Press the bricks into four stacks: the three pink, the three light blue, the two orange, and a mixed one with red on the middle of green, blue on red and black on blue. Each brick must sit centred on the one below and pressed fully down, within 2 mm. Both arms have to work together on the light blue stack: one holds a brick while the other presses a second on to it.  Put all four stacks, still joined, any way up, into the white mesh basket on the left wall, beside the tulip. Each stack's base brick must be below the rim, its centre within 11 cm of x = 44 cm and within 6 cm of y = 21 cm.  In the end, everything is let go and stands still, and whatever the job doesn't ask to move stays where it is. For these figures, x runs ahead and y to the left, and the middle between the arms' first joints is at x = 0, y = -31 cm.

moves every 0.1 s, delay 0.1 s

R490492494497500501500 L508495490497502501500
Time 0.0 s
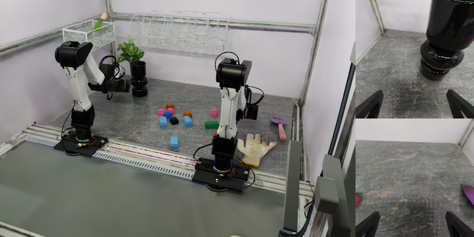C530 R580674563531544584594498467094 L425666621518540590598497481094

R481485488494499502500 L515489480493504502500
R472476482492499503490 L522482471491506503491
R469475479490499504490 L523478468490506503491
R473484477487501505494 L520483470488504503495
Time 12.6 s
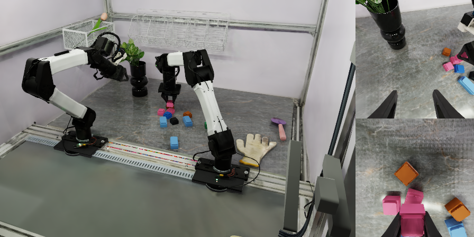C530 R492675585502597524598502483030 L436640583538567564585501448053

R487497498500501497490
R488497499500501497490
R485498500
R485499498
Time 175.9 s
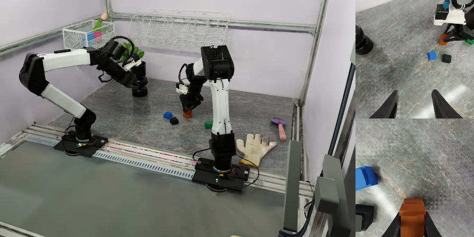C530 R514681576479593532582499557030 L452643569553572546565500424050

R503503498
R502503498
R502503497
R502503497
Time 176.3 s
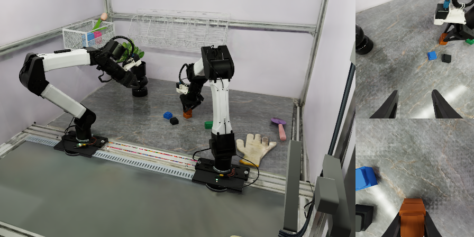C530 R514681576478592532582500557030 L452643569552572546565500424050

R502502497
R502502497
R502502497
R502502497
R501502497
R501496499
R500490500500500500490
R501488498
R501486497
R501487497
R500487499
R499486501
R499486501
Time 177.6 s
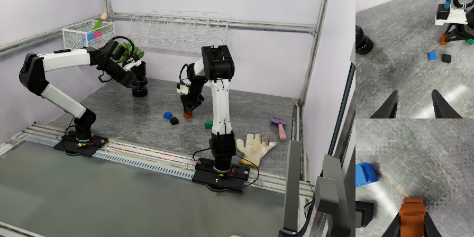C530 R515682575479593530582500557030 L452643569552572546565500424050

R499488501
R498490503
R498492506504500501490
R497493507504500501490
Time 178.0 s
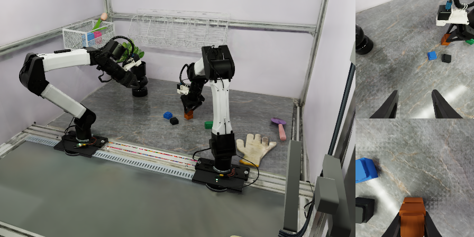C530 R515681574480594528582501557030 L452643569552572546565500424050

R497494507504500501490
R497495507504500501490
R497496507504500501490
R497498507504500501490
R497498507504500501490
R497499507504500501490
R497500507504500501490
R497501507504500501490
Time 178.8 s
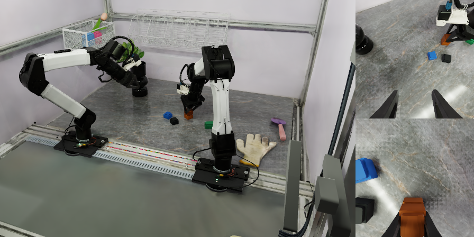C530 R515682574480594529582500557030 L452643569552572546565500424050

R497502507503500501490
R497503506503500501490
R497503506
R497503506
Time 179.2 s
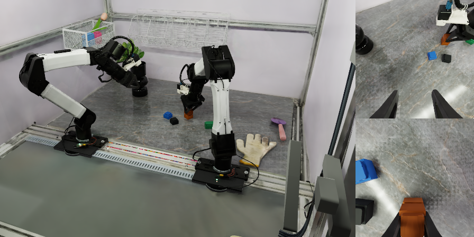C530 R515682574479593530582500557030 L452643569552572546565500424050

R497503505
R497503505
R497503504
R498503504
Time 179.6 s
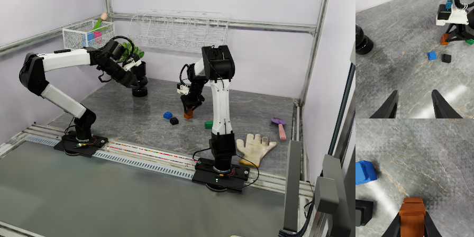C530 R515682575479593531582499557030 L452643569552572546565500424050

R498503502
R498503501
R499503500
R500503500
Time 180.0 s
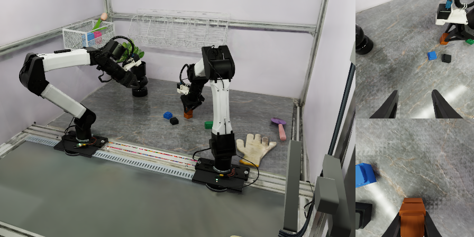C530 R515682575479592533582499557030 L452643569552572546565500424050

R500503500
R500503500
R500503499
R500502499
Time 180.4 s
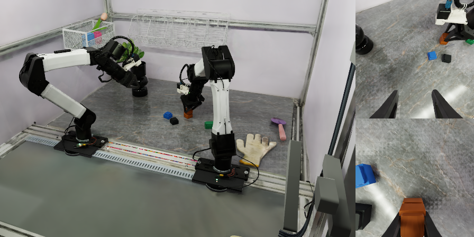C530 R515682576479592533582498557030 L452643569552572546565500424050

R500502499
R500502499
hold
hold
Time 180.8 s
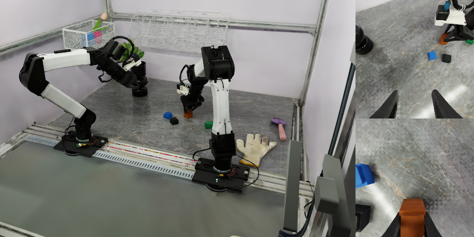C530 R515683576479592533582499557030 L452643569552572546565500424050

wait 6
R501504498495500500490
R502509496491500499490
R502512495489500498490
R502514492489500498490
R503516489493500499490
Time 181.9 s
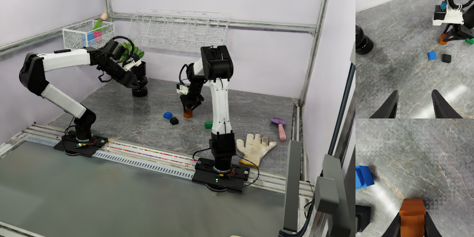C530 R515683577480594528582501557030 L452643569552572546565500424050

R503518487497500500490
R504519486500500500490
R504520486501500501490
R503519489497500499490
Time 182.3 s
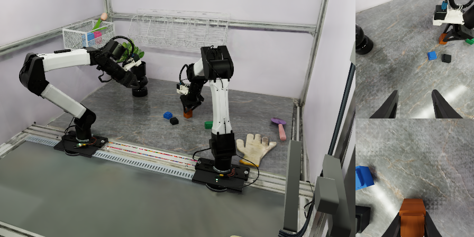C530 R515683577479593531582500557030 L452643569552572546565500424050

R503520489492500498490
R503520488490500497490
R503520487490500498490
R501510491496499500490
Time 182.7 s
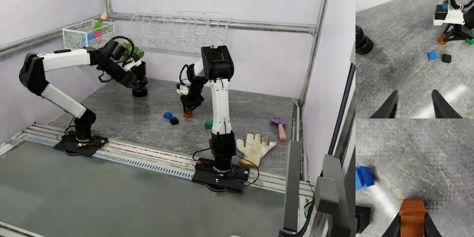C530 R515683577479593531582500557030 L452643569552572546565500424050

R500499496501499501490
R500500496
R500501496
R500501496
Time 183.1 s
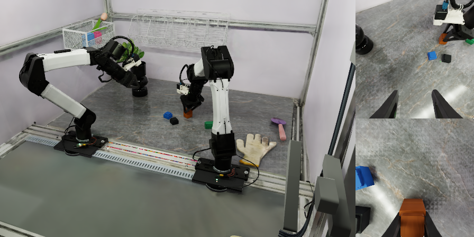C530 R515683577479593531582500557030 L452643569552572546565500424050

R500501496
R500501496
R500501496
R500501496
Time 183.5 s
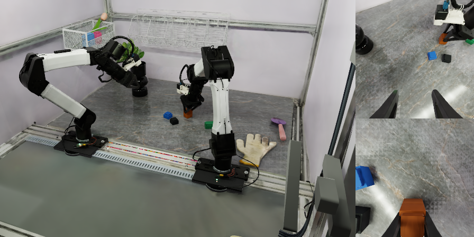C530 R515683577478592532582500557030 L452643569552572546565500424050

R500501497
R500501497
R500501497
R500501497
R500501498
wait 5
R500500499499500500523
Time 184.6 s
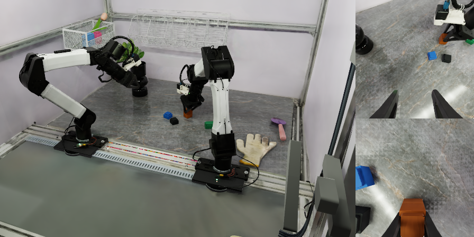C530 R515683576478592532582500557030 L452643569552572546565500424050

R500500499499500500523
R500500499499500500518
R498493510504500501500
R496489516507500502500
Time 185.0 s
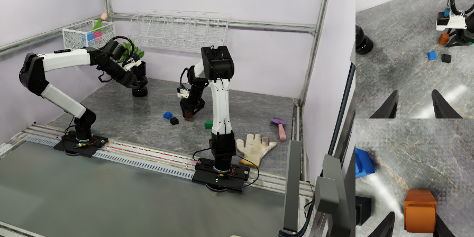C530 R516686571479595525582503557052 L452643569552572546565500424050

R496489517507500502500
R497490516507500502500
R497477514506500501500
R498467509504501501500
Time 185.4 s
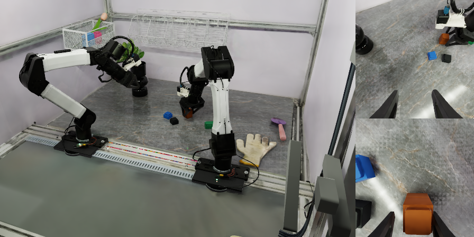C530 R515684574478594528582502557052 L452643569552572546565500424050

R499456504 L509503501501501499500
R501450498 L519506502
R502449493 L525508504502501498500
R508451485499504499500 L534509506503501496500
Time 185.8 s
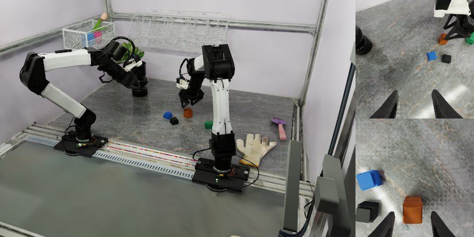C530 R514674578477592532582500557052 L454645569553572545565500424050

R515455476497507499500 L539509509504500495500
R519460472496509499500 L542506510505500493500
R526470469497514498500 L545506512506500492500
R531480466497517498500 L546505512506499492500
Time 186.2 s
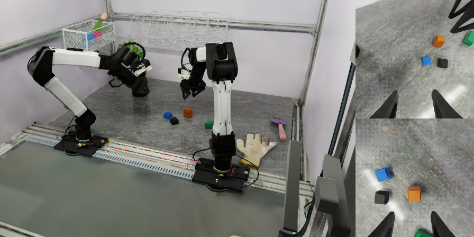C530 R516661574478592532584501554052 L465650570554572544562501422050

R535490461497519498500 L548505512506499491500
R536498459496520497500 L550504512506499491500
R536501461496521497500 L551502513507499490500
R535501463497521497500 L552500513507500490500
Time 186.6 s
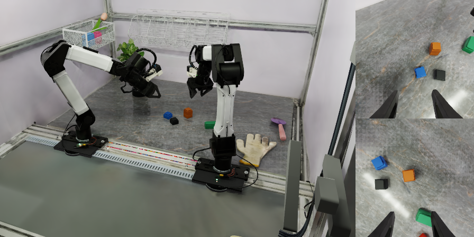C530 R525657564483592534591501541052 L478657571557569544561501421050

R535500463497521498500 L553497513507500489500
R535500463497521498500 L555493514507500488500
R534500463497520498500 L556491513507500487500
R524501472497515498500 L542488510506500489500
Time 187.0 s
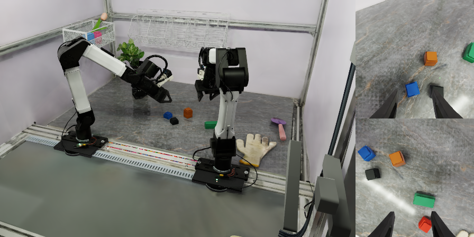C530 R534656555490593535597502523052 L491663573560566545559502420050

R522502473497514498500 L542490509506500489500
R522504473497514498500 L544493509506500490500
R525505470497515498500 L548497509506500491500
R523506473497513498500 L541503507505501492500
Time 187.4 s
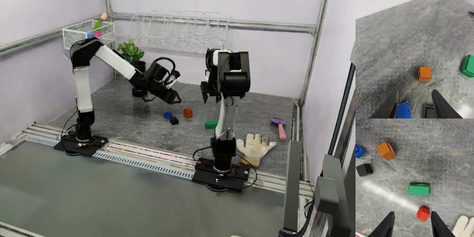C530 R540656548494593536599502511052 L502665575564561547558501419050

R517508478498511498500 L532503506504500492500
R513511482497508498500 L527501506504500492500
R511511485497507498500 L525500505504500493500
R510507489499506498500 L521496504503500494500
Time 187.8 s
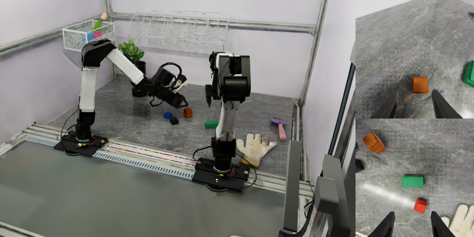C530 R544659543497594534600502503052 L510671577566558547558501418050

R508504492500505497500 L517496503503500495500
R506501494500504497500 L514497502503500495500
R506500496500504498500 L512500502502500496500
R505500496500503498500 L511503501502500496500
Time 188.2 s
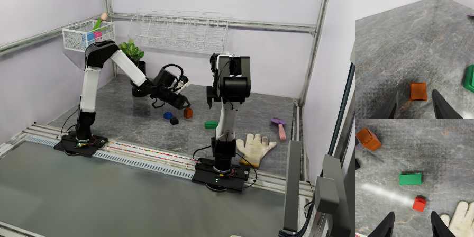C530 R545659542498594533600502501052 L512671577567557548558501418050

R505500496500503498500 L510505500502500497500
R504500496500503498500 L509506500502500497500
R503501496 L508505499
R502502497 L506503499
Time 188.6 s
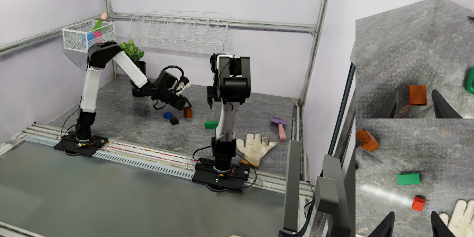C530 R546659541500594534600500498052 L513673578568555548558500418050

R501502498 L505502499
L505502498
L504503498
L504503498
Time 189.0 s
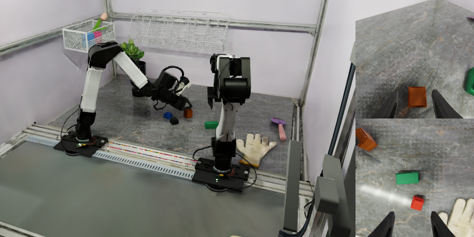C530 R546659541501594534600500498052 L513673578568554549558500418050

L503503499
L502502500
hold
hold
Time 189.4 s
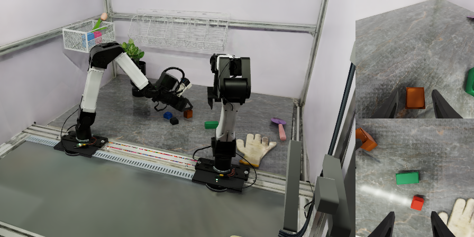C530 R546659541501594534600500498052 L514673577569554549558500418050

hold
hold
hold
L502508501
L503516502
